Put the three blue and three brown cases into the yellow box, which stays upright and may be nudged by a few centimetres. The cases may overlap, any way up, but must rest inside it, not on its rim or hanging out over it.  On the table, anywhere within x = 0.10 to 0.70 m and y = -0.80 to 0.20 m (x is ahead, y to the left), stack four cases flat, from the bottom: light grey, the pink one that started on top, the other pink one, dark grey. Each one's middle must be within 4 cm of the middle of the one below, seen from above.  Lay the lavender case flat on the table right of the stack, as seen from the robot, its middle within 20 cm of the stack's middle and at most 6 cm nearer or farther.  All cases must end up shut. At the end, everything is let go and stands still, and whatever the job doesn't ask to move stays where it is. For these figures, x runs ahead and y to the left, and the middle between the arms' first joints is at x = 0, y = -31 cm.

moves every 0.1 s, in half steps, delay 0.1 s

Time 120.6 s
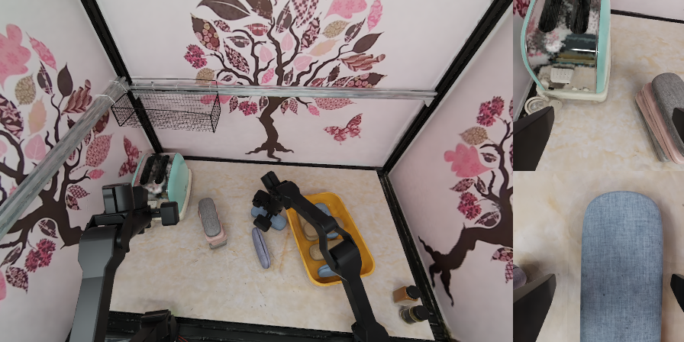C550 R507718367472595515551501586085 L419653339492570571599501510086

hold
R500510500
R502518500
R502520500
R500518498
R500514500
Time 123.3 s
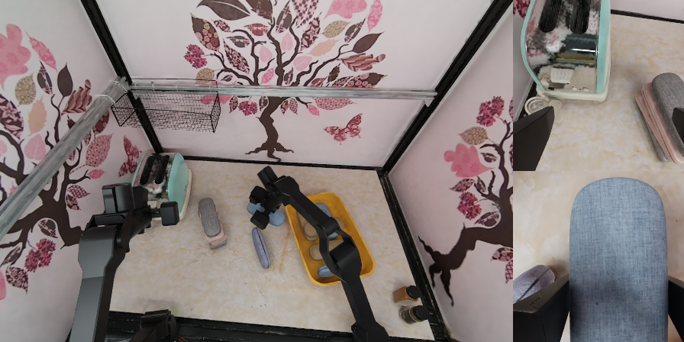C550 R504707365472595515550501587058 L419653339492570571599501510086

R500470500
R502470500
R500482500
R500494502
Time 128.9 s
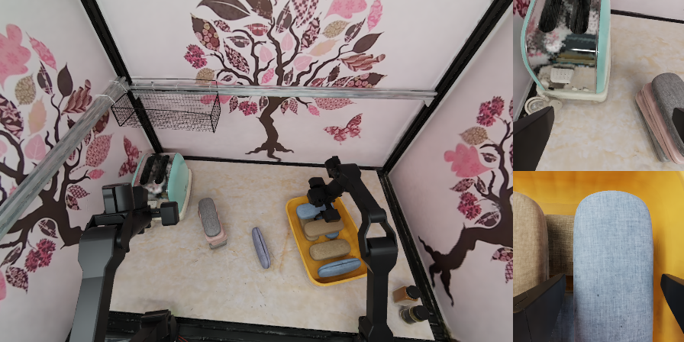C550 R556705368467594501478491597070 L419653339492570571599501510086

R500476500
R500476500
R500478500500500500516
R500480500500500500516
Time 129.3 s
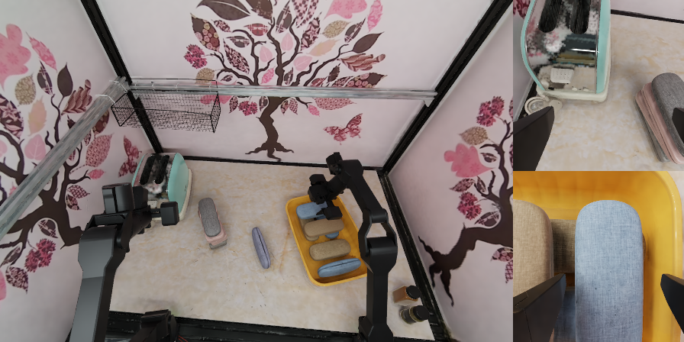C550 R556700368467594501477491597078 L419653339492570571599501510086

R500490500500500500507
hold
hold
hold
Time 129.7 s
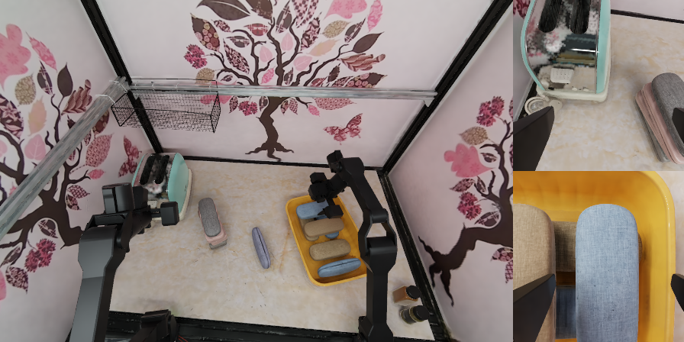C550 R556699368467594501478491597085 L419653339492570571599501510086

hold
R502500498
R506492500500506500500
R512484497500514500500
R522476496502524498500
R528468494504530498500
R532462494504536498500
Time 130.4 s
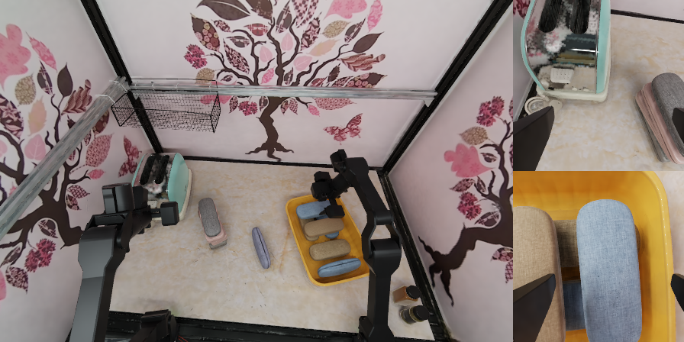C550 R559695368468595507491490599085 L419653339492570571599501510086

R535458489504542498500
R541454485506548500500
R545450480506552502500
R546448476508556501500
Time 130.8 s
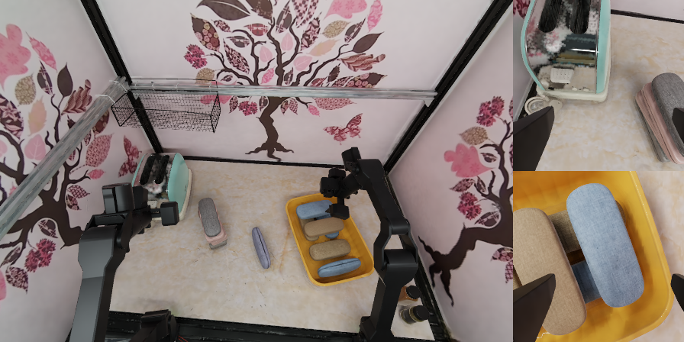C550 R567685365474594520523486596085 L419653339492570571599501510086

R550446472508558503500
R550448470511560507500
R550450466513562509500
R549452462513564511500
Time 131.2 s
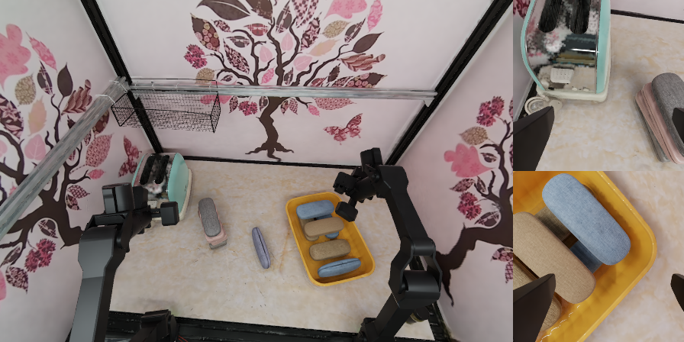C550 R577675360483592536561481577085 L419653339492570571599501510086

R547454458515564513500
R545456456517562513500
R545462454517560515500
R540464453517558517500
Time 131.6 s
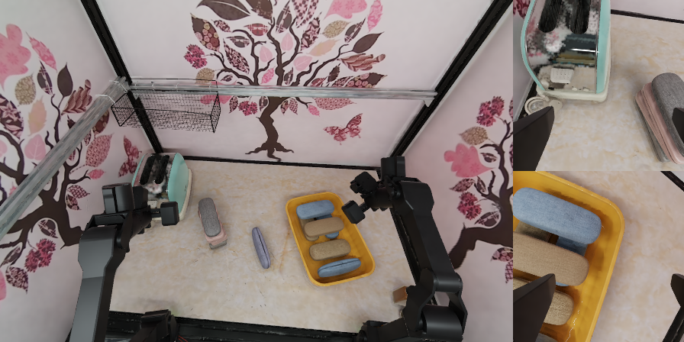C550 R586666351495586550589481541085 L419653339492570571599501510086

R536470453519554519500
R533472455519550519500
R531478459519546517500
R527480462519542515500
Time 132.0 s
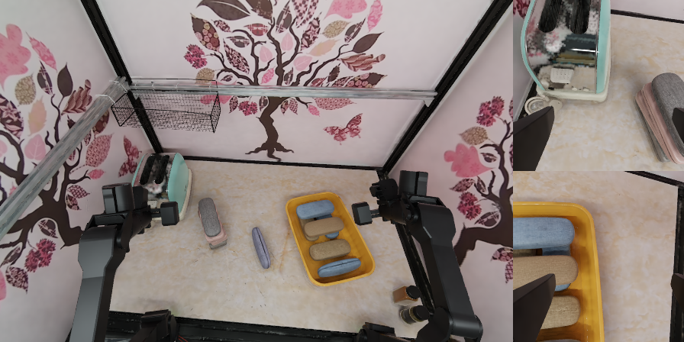C550 R593660343506579561599489505085 L419653339492570571599501510086

R523484466517536515500
R518486471515530513500
R514492477513524511500
R509492483509518507500
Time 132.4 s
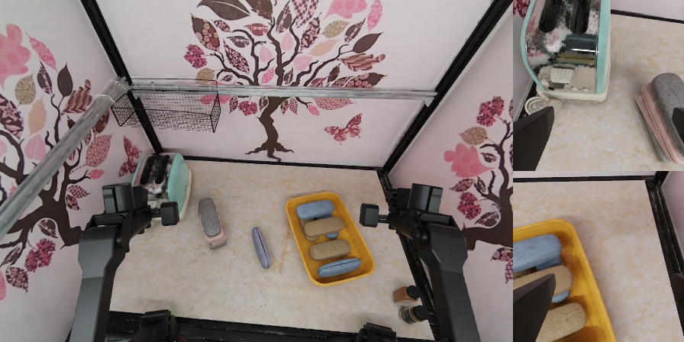C550 R596657337514573567598498482085 L419653339492570571599501510086

R507496489504510504500
R504498494
hold
hold
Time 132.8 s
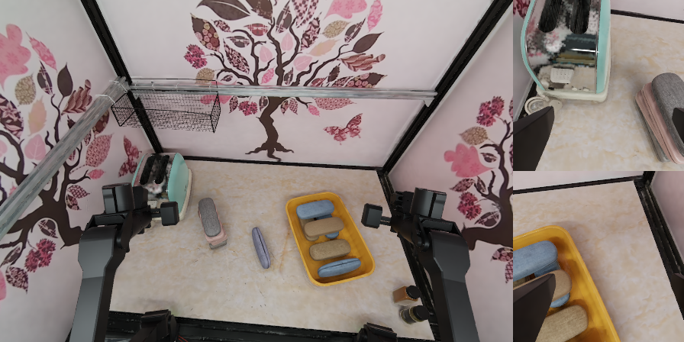C550 R598657336516572568597500477085 L419653339492570571599501510086

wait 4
L504502504
L515508513498500494500
L532518522491500489500
L549528532487498485500
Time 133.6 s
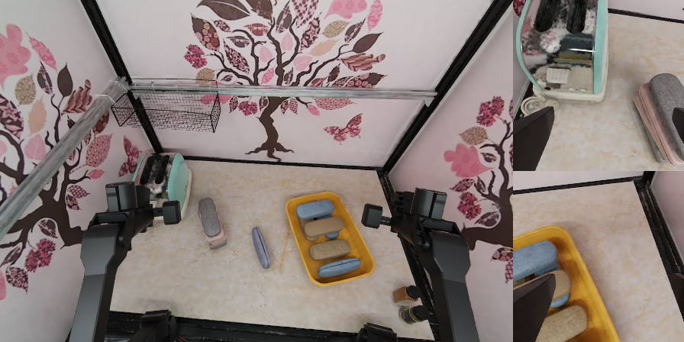C550 R598657336516572568597500477085 L423655341495572569599497510086

L567534537483498483500
L583544540479496484500
L599552538477494484500
L615560531473492486500
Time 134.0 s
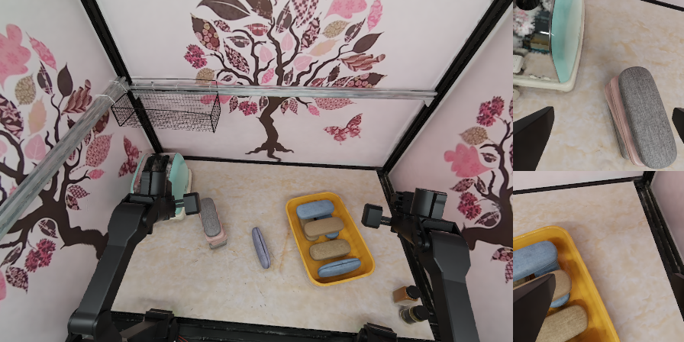C550 R598657336516572568597500477085 L439663349502581558598488514086

L626566522473492490500
L635570510475492494500
L638574495478492498500
L637576481480490502500
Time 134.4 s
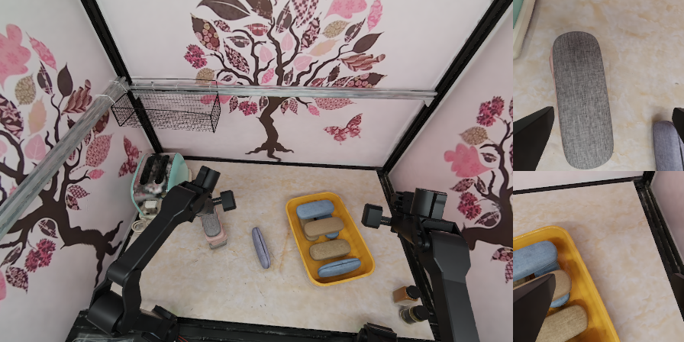C550 R598657336516572568597500477085 L466678351503590543597487521086

L632576470482492505500
L623572458487492509500
L609566453493492509500
L591560453495494508500
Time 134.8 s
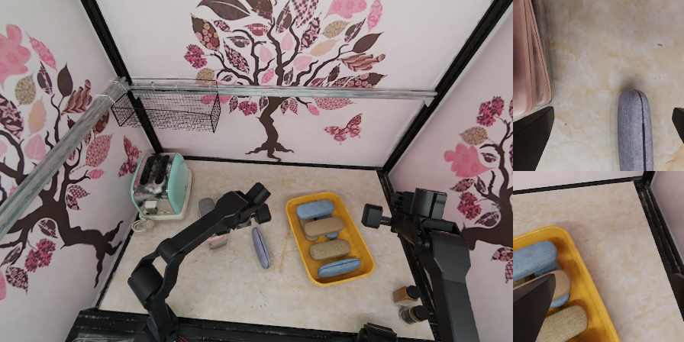C550 R598657336516572568597500477085 L491692343495594534596495527086

L571550456497494508500
L549536464498496506500
L527522480
L510508493
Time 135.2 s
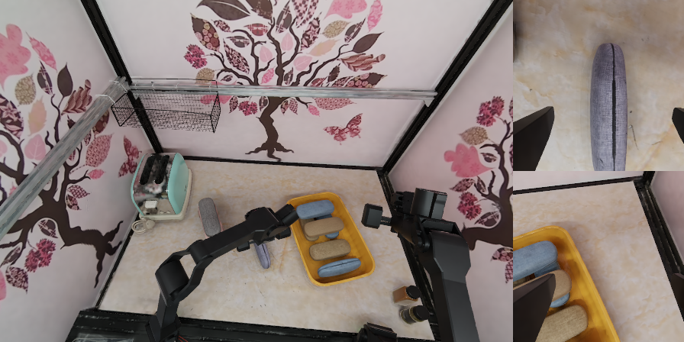C550 R598657336516572568597500477085 L502700335490594532595500530086

hold
hold
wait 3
L498512498499500508484
L496522496495500516484
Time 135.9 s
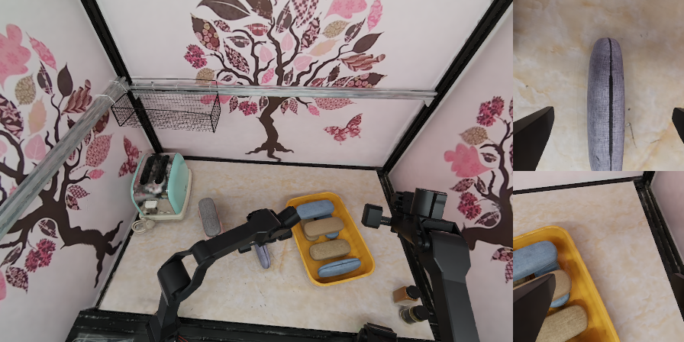C550 R598657336516572568597500477085 L502701336489594532595501530074

L496528498494500521482
L496528498493500519492
L498528498497500510493
L500526500498500504507
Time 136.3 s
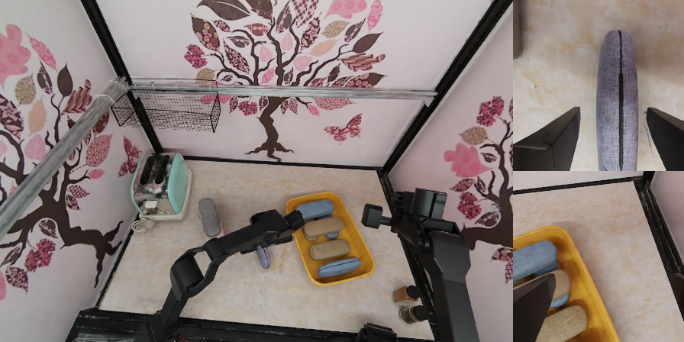C550 R598657336516572568597500477085 L501707335477593528594514530059

L500518500
L500514500
L500516500
L500516502
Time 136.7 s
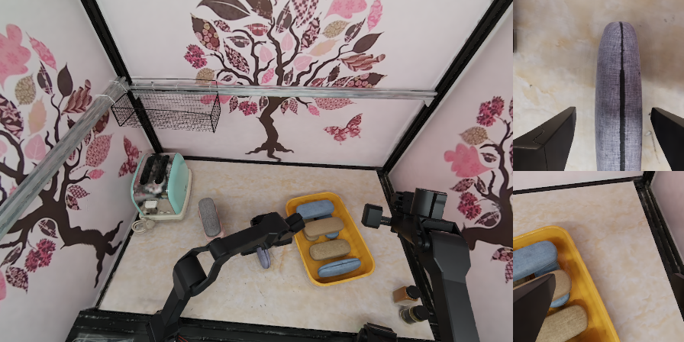C550 R598657336516572568597500477085 L501710335477593528594514530054

L500516500
L500514500
L500512500
L500506500500500500465
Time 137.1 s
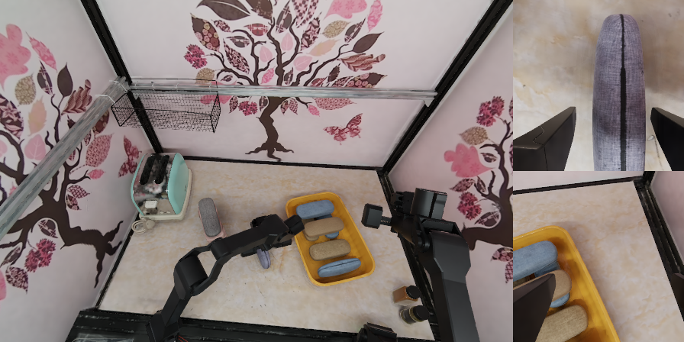C550 R598657336516572568597500477085 L501713335477593528594514530054

L500502500500500500465
L500500498500500500479
L500500500500500500486
L500502500500500500486
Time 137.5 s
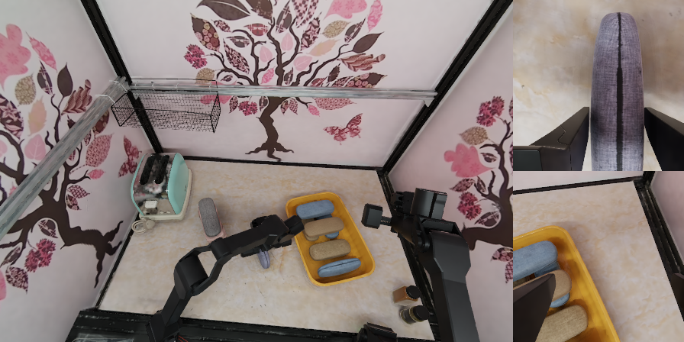C550 R598657336516572568597500477085 L501713335477593528594514530035

L500502500500500500486
L500488498
L498476500
L500470502
L502468500
L500480500
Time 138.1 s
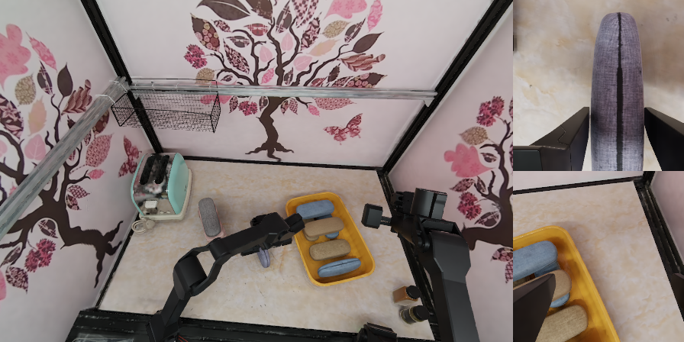C550 R598657336516572568597500477085 L501709335477593528594515530035

L500492500
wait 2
L502498502502498498490
L503502510505494492490
L502504520509490485490
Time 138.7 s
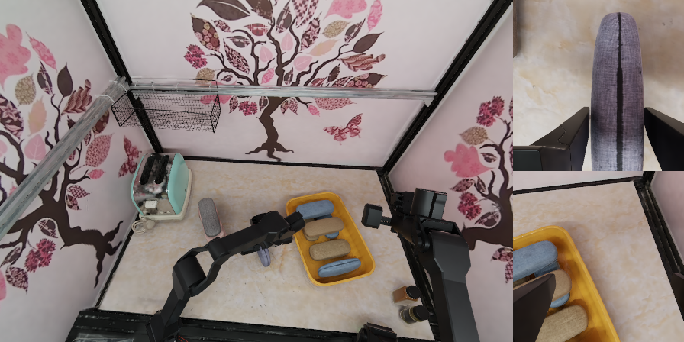C550 R598657336516572568597500477085 L501708335478593529594512531035

L500506528514484479490
L503506536518480475490
L501504542522478468490
L497502544523476466490
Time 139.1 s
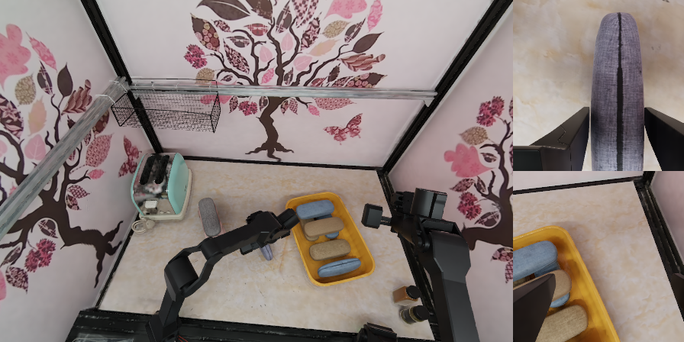C550 R598657336516572568597500477085 L501709342490592538590492543035

L494498547523474464490
L492492547525474462490
L487488543525474462490
L485486539523476462490
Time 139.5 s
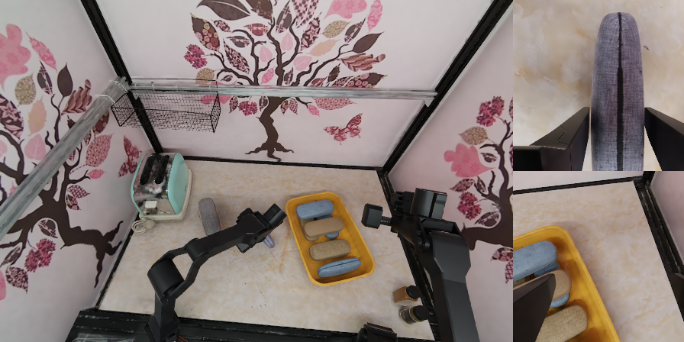C550 R598657336516572568597500477085 L499709351504585553575462554035

L483482535521478464490
L480482530520480468490
L484484521516484475490
L489488515513490481490
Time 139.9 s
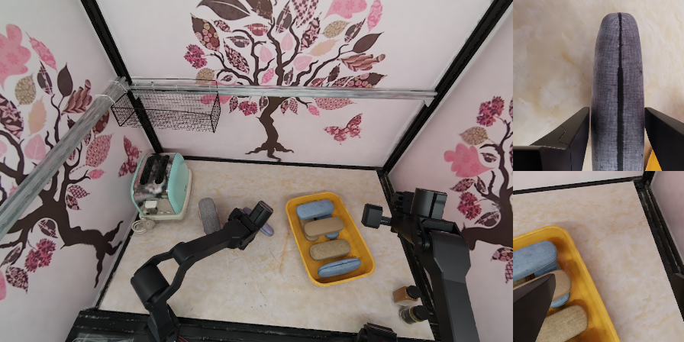C550 R598657336516572568597500477085 L495706357514575565557440557035

L493490509507494489490
L496494504504496496490
hold
hold
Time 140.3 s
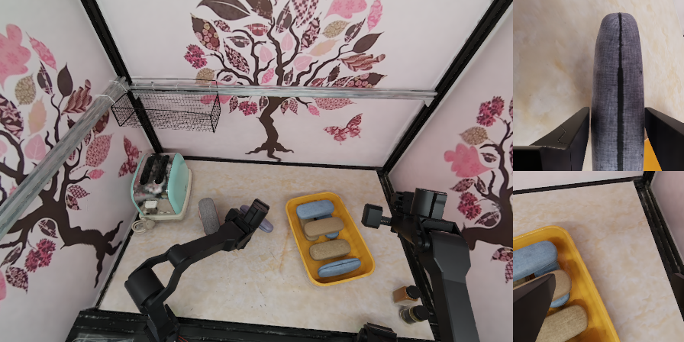C550 R598657336516572568597500477085 L494704358515572568552436556035

hold
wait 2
L500510500
L502522500
L500530500
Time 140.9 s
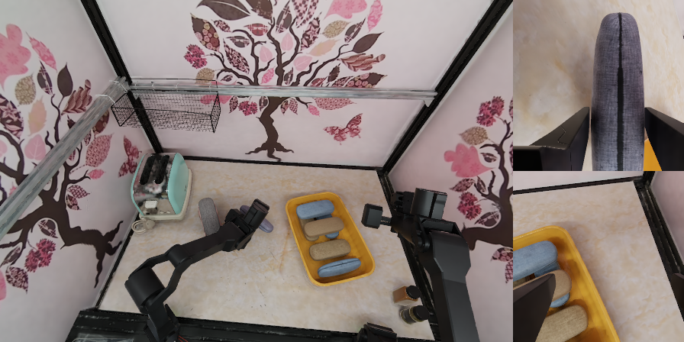C550 R598657336516572568597500477085 L494706358515572568552436556035

L500530500
L500528500
L500526502
L500522502
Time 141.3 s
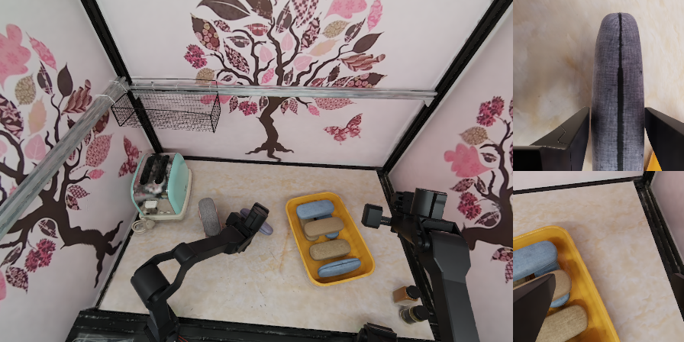C550 R598657336516572568597500477085 L494712358515572568552436556035

L500518500
L500510500500500500540
L500504500500502500540
L500500500500500500533
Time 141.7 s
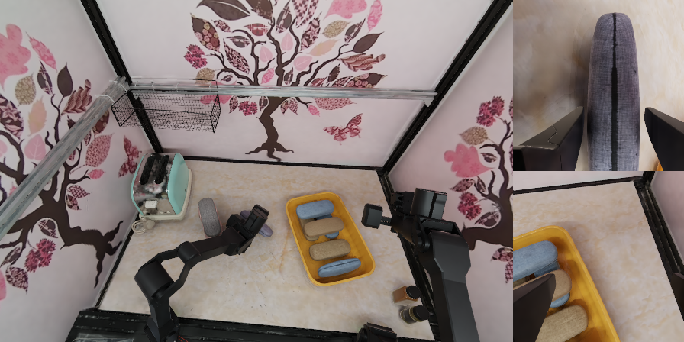C550 R598657336516572568597500477085 L494714358515572568552436556064

L500500500498500500512
hold
hold
hold
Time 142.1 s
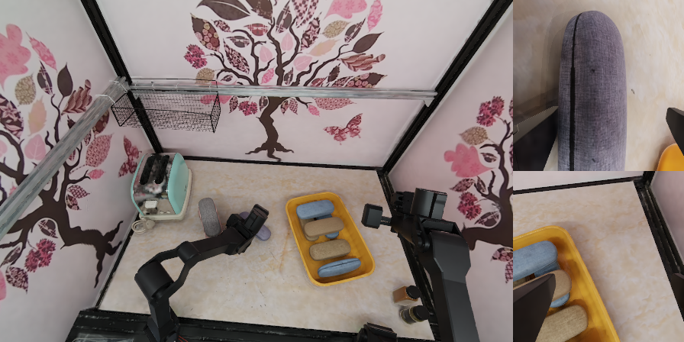C550 R598657336516572568597500477085 L494714358515572568552436557077

hold
L493498490
L487498483
L484494481
L487486485
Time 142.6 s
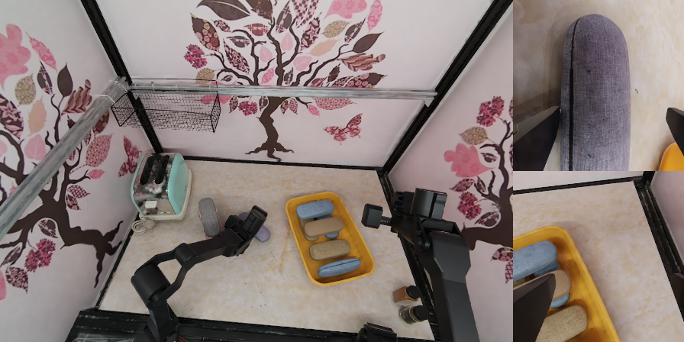C550 R598657336516572568597500477085 L492714356515572568552436557077

L493478490
L498474496
L498472500
L498472500
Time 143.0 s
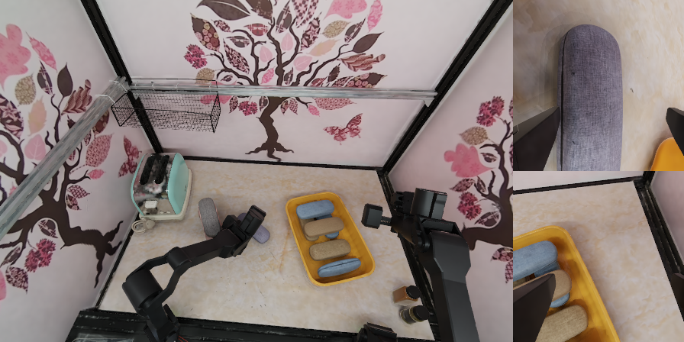C550 R598657336516572568597500477085 L491709355515572568552436557077

L500472498
L500472500
L498472500
L498472500
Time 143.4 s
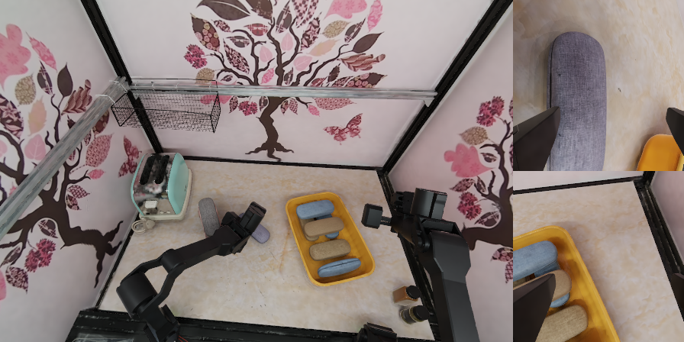C550 R598657336516572568597500477085 L491703355515572568552436557077

L500470498
L500470498
L500470500502500500504
L498472500
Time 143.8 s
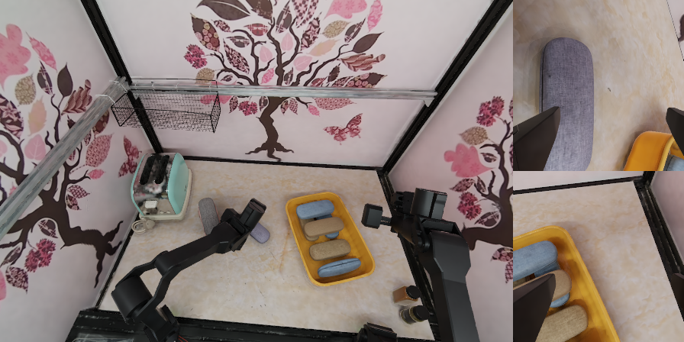C550 R598657336516572568597500477085 L491698355515572568552436556078

L498472500500500500506
L498472498
L500472498500500500505
L500472498
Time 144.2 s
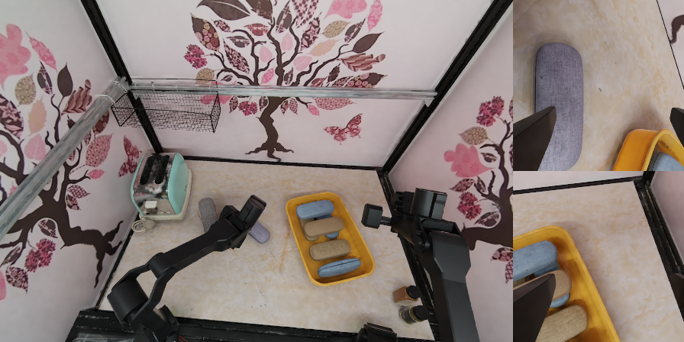C550 R598657336516572568597500477085 L491692355515572568552436556083

L500484500
L500496500
hold
hold
